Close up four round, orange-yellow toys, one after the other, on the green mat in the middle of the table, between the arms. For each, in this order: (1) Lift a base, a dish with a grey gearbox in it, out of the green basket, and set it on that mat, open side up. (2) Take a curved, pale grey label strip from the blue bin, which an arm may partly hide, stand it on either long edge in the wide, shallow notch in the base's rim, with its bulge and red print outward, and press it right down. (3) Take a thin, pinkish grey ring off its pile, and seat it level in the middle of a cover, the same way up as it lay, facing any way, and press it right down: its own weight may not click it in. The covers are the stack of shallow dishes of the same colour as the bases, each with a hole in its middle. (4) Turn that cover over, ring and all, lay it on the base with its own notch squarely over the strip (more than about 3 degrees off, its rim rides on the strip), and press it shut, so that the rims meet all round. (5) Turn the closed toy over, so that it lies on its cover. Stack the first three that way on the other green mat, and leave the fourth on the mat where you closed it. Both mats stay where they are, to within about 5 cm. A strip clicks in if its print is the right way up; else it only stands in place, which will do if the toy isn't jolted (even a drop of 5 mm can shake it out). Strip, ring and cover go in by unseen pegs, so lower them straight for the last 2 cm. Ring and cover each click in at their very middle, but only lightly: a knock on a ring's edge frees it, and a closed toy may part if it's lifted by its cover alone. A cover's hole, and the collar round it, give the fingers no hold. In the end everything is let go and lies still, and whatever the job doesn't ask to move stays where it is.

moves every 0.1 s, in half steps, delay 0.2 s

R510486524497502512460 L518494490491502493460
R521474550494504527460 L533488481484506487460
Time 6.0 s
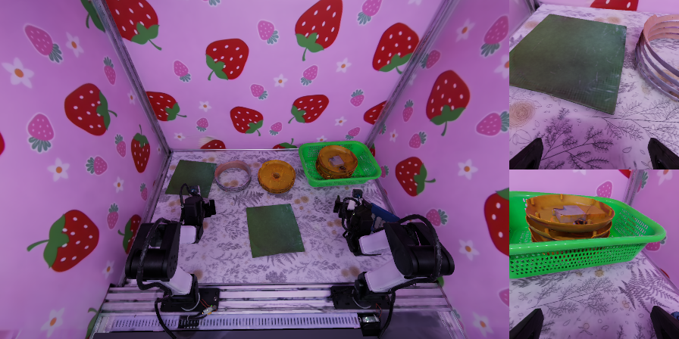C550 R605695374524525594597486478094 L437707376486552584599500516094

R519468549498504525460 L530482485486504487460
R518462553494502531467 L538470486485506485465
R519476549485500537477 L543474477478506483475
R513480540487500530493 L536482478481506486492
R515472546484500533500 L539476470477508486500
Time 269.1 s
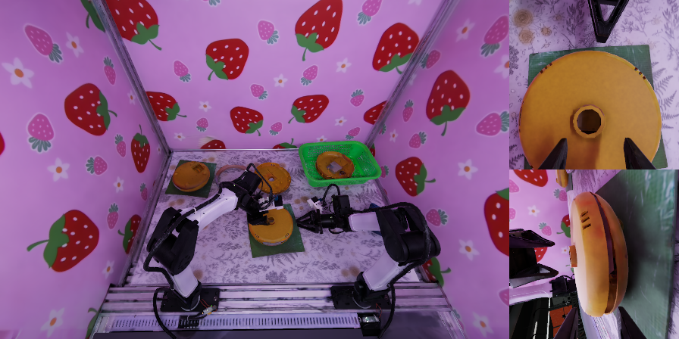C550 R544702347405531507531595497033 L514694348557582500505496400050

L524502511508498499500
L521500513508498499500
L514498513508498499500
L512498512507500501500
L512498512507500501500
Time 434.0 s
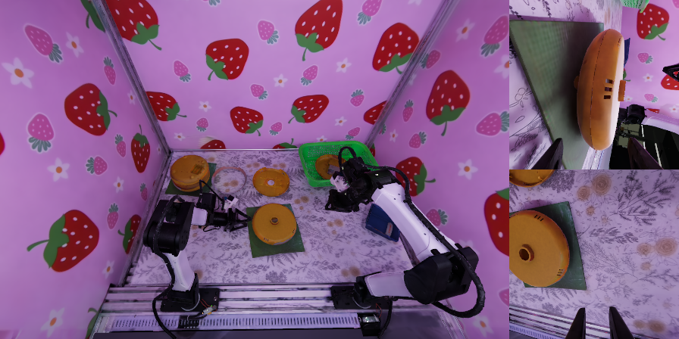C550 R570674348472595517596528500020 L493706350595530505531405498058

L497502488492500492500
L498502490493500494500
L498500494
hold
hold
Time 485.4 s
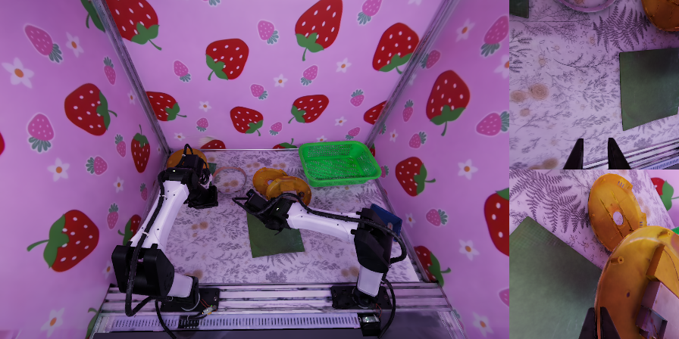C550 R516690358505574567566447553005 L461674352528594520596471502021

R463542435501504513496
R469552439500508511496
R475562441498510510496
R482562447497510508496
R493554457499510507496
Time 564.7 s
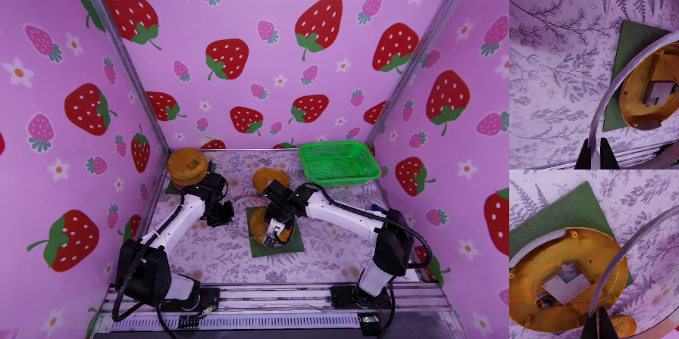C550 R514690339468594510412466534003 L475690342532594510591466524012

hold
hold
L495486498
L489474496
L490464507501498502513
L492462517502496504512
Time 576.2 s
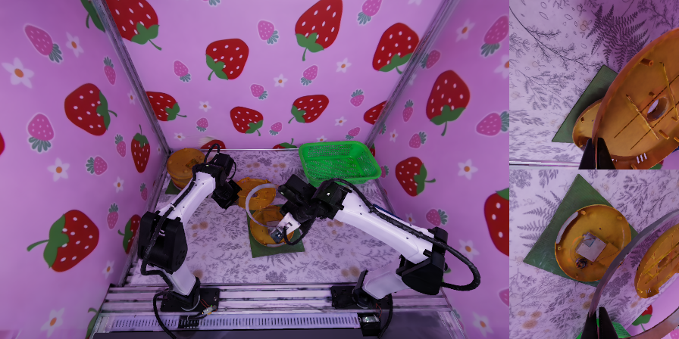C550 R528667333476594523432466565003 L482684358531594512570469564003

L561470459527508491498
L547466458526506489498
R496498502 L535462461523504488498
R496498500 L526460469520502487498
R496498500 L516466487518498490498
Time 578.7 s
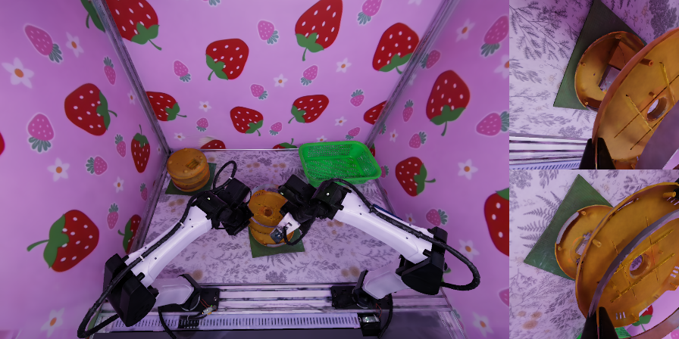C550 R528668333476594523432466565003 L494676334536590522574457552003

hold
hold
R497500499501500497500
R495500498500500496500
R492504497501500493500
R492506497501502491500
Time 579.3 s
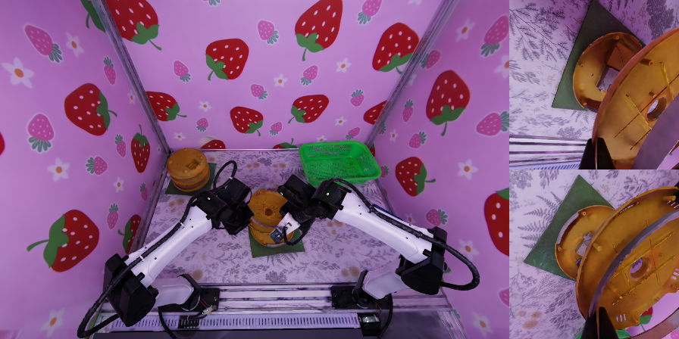C550 R527668333476594523431467565003 L494676334537590523574457552003

R497504499501504493500
R501502502500506496500
R506500504501506497500
R505500502
R503502503
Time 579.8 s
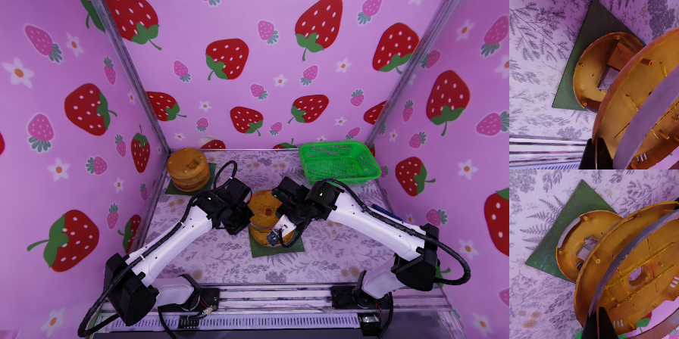C550 R525668331478595522429469564003 L494676334536590523574457552003

hold
R503508503
R503514501
R502520499
R502526499
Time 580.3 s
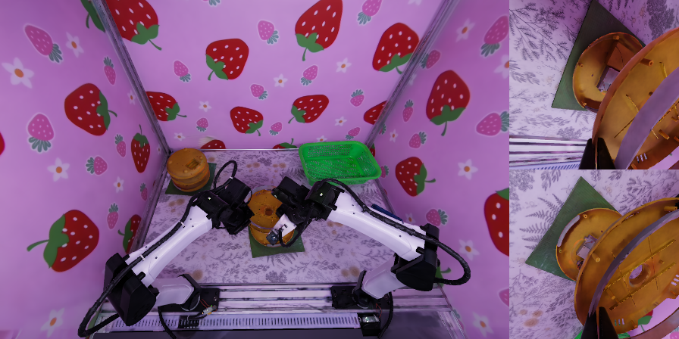C550 R526668332479595523430469565003 L494676335536590523574457552003

R500528500
R499524503
R499516503
R498516501
R500518500
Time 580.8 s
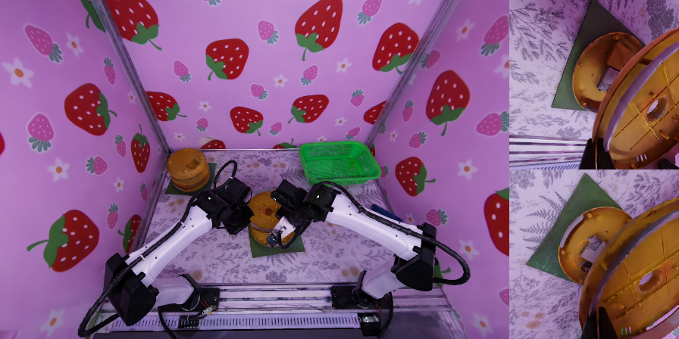C550 R526672332481596523430471565003 L494676335536590523574457552003

R502516499
R502508499
R504504498
R506504498 L504496498
R506504498 L504496498
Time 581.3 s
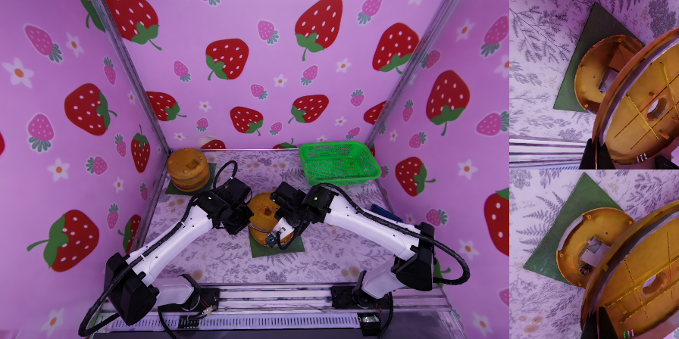C550 R526674332481595523430470565003 L493676335535591523574458552002

R506504498 L504498498
R504502498
R504502498
hold
hold
hold
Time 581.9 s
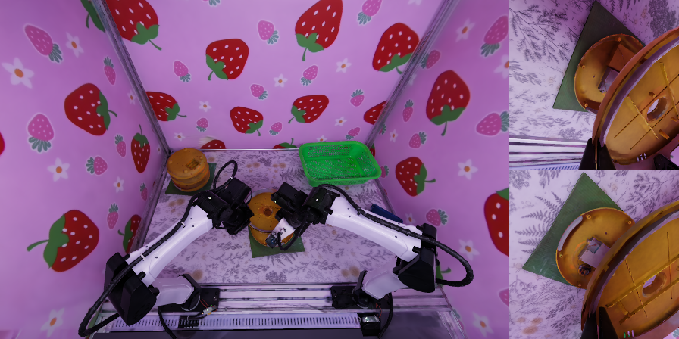C550 R526675332480595524431469565003 L494676335535591523574458552002

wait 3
R500502500
R500502500499500498507
R500502500499500498507
R500502500499500498505
L494502501
L492504501
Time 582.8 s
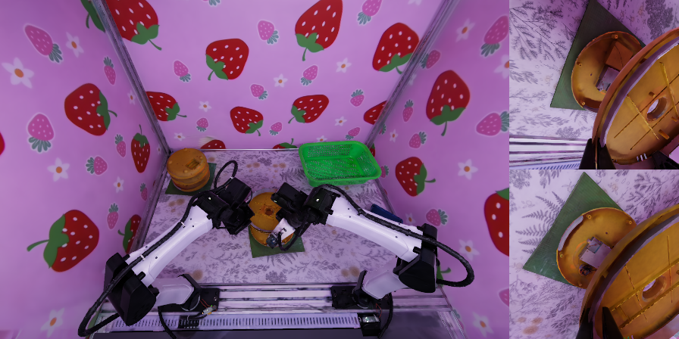C550 R526675332480595524431469565009 L495676334537590523574456552002

L492504501
R503490497 L494504501
R507480491 L496504500
R510470487 L495504498
R513462484 L495504498
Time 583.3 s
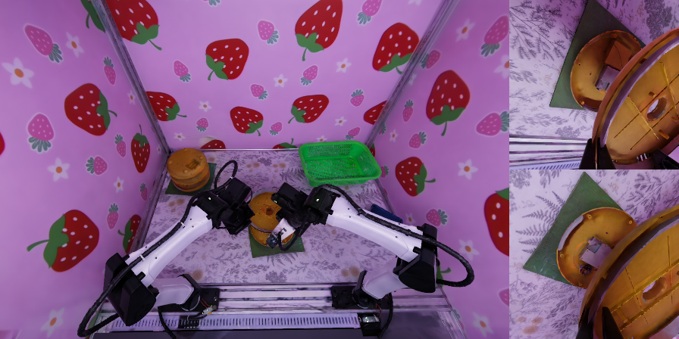C550 R526674332480595524431469565009 L495675334538590523574456551002

R511466484 L495504498
R508472488 L496504500
R516472491511496515500 L496502500
R524468494520492526500 L496502500
R532470497527488536500
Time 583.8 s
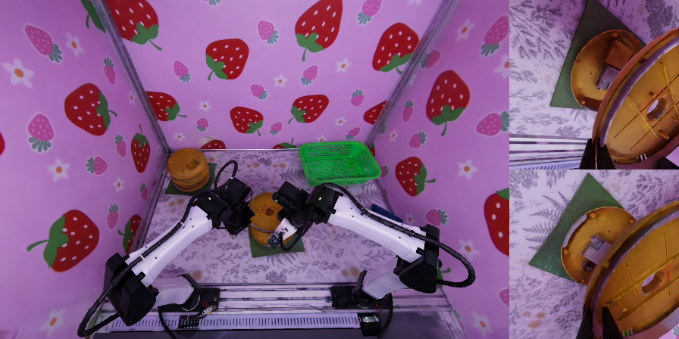C550 R527672331481595523430470565009 L495676334537590522574456551003

R529470501528482540500 L493502505
R516476511527476543500 L495502504
R499478518530470544500
R488482523529466546533
R480482524529464548533
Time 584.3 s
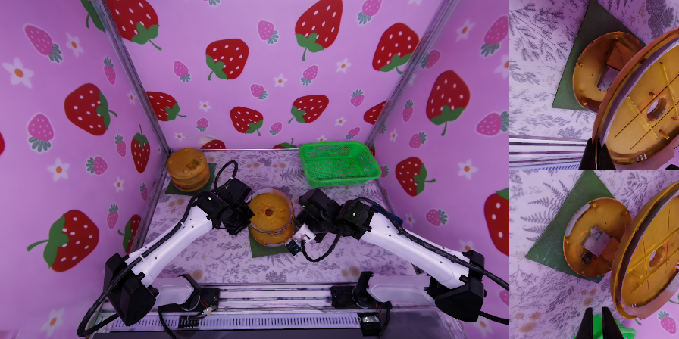C550 R538671329464587533433452556009 L494676334536590523575457551002

R473480529527464552518
R468478531526462554500
R470472531526460556500
R472468525531458556500
R476458519535458557500
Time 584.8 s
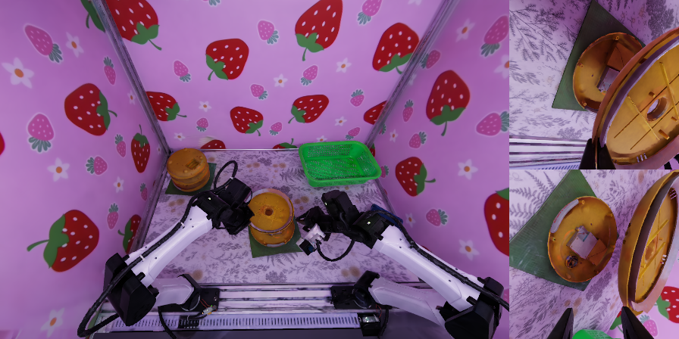C550 R541676334442574534440433543042 L494676334536590523574457551002

R479452518540460557500
R474448524539464555500
R466446532536466554500
R461448536534468553500
R466454537530470550500
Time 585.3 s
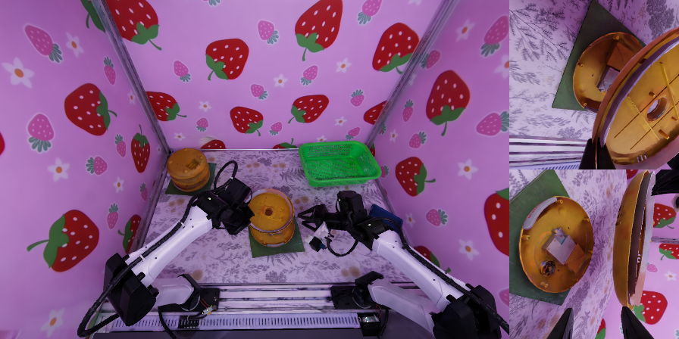C550 R542677340420551532457414528042 L494676334536590523574457551002

R475456528528472549500
R483456521529472546500
R492460508528470545500
R499464498527470538500
R499462492526474530500
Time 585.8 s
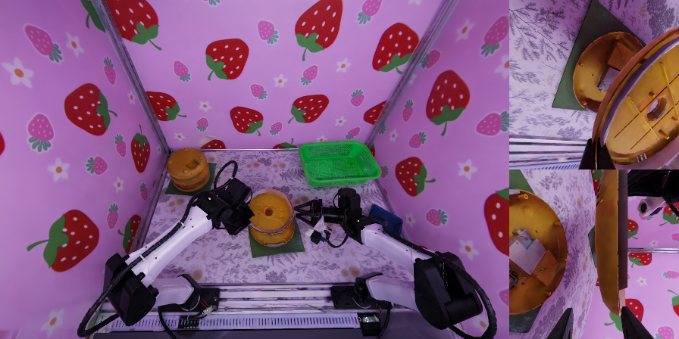C550 R539678347407527524477404517042 L494676334536590523574457551002

R500464485525476522500
R501468482523478518500
R507482480518480516500
R508492479514482513500
R505490482512484512500
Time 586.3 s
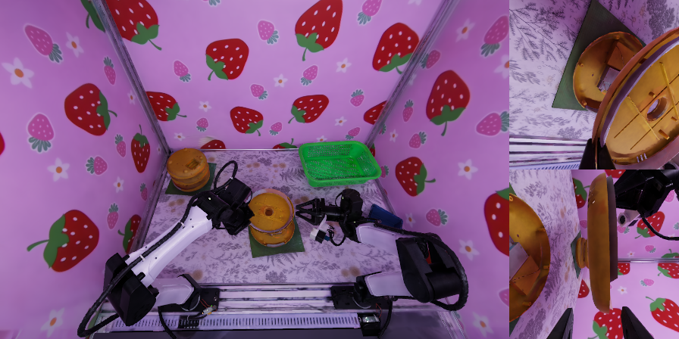C550 R539676347402511515490401507042 L494676334536590523574457551002

R503484486513488510500
R500482489511492506500
R501484491509494505500
R501486493506494504500
R501488493505496502500
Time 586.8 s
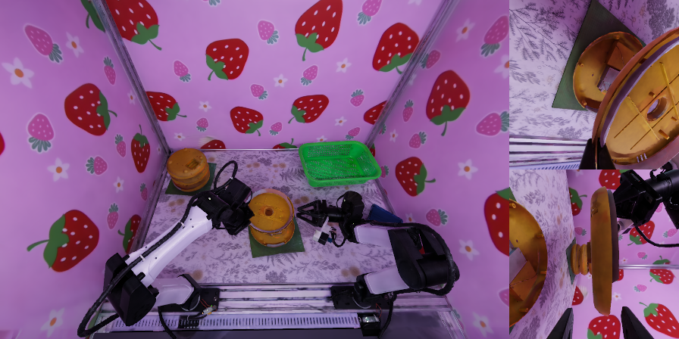C550 R540677346401506510494400503042 L494676334536590523574457551002

R500492496
R500496496
R499496498
R499496498
R499496498
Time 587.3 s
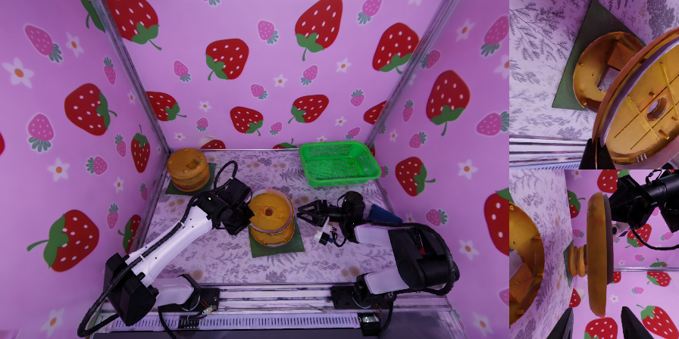C550 R540675345400505508495400502042 L494676334536590523574457551002

hold
hold
hold
hold
hold
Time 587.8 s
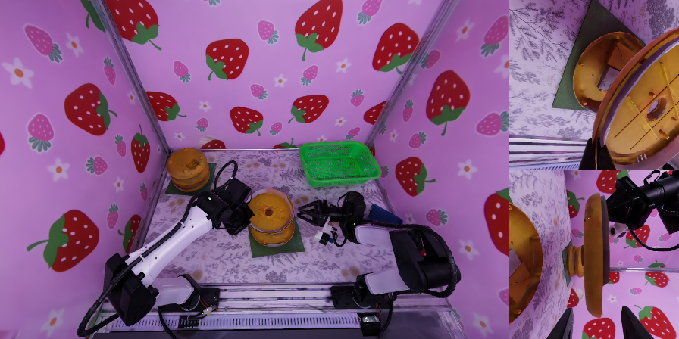C550 R540675345400505508495400500042 L494676334536590523574457551002

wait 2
R498506505497496497500 L497500503500506500498
R495508509496492495500 L495500509500512500498
R485506511498492494500 L497500508500512500498
R476502510498492496500 L502500504500512500498
R468506507499494498500 L504498498500510500498
R464506507 L504498498500508500498
R471500513
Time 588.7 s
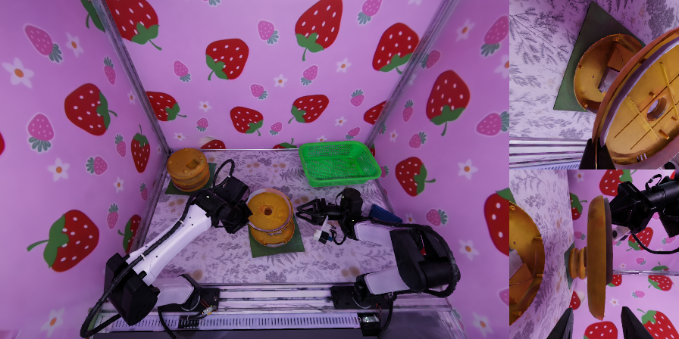C550 R539676345400507505493400501042 L493676335537590522575457550002

R475492517
R477490518
R475490517
R475492517 L501496502
R479490518 L501494502
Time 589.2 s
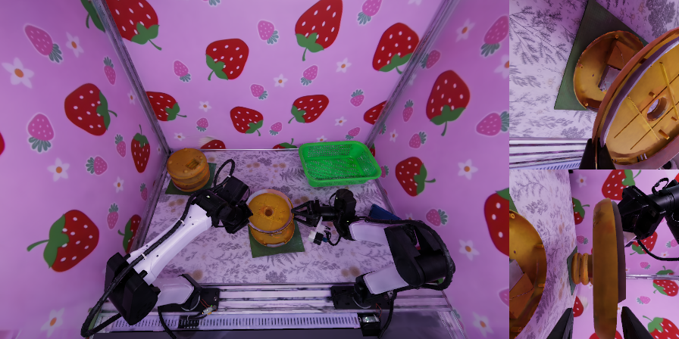C550 R534677344400508503492400502042 L493676335538590521577457548002

R484490518 L501494502
R487490516
R487490516
R487490514
R488490514
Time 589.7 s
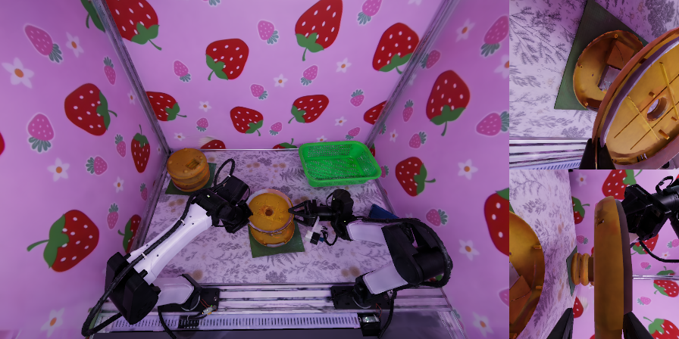C550 R532677345400508504492400502042 L493676335538590520577457547002

R490490513
R491490515
R492490512
R494492511
R496496506
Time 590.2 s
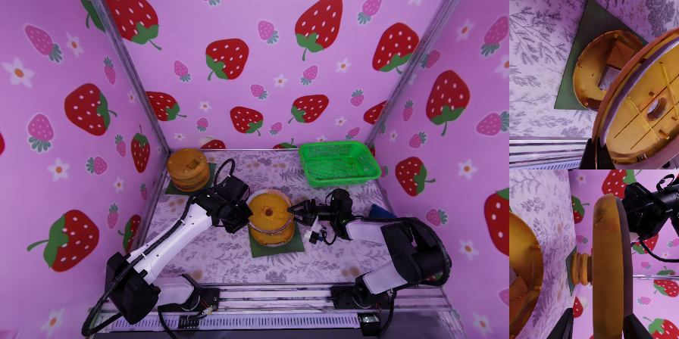C550 R531677346400508504492400502042 L493676335538590520577457547002

hold
hold
hold
hold
R500500500500498500460
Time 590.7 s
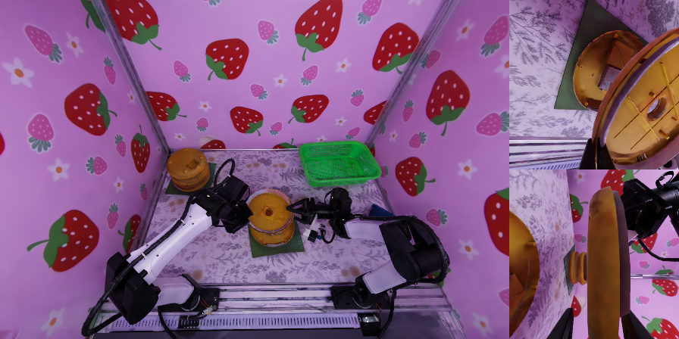C550 R530676347400507505493400501042 L493676335538590520577457547002

R500500500500498500460
R502500499500498500480
R501500497500498500483
R501500497500498500483
R501500497500498500483
